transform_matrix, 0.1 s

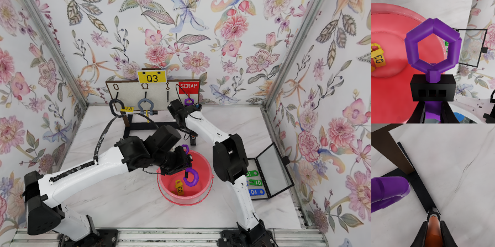R 464 -100 123, 46 -27 -85, -46 -89 3, 17. L 201 -63 246, 19 -61 -77, 14 -76 64, 20. Camera -130 -55 880, 64 0 -77, 0 -100 1
right matrix: 0.760 -0.460 0.460 0.464 -0.373 -0.887 -0.271 -0.100 0.533 0.035 -0.845 0.123; gripper: 0.017
left matrix: 0.972 0.138 0.192 0.201 0.228 -0.755 -0.615 -0.063 0.060 0.641 -0.765 0.246; gripper: 0.020

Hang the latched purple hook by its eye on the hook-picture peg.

right matrix: 0.759 -0.456 0.465 0.462 -0.375 -0.890 -0.260 -0.100 0.532 0.023 -0.846 0.119; gripper: 0.000
left matrix: 0.972 0.138 0.191 0.201 0.228 -0.756 -0.614 -0.064 0.060 0.640 -0.766 0.246; gripper: 0.000
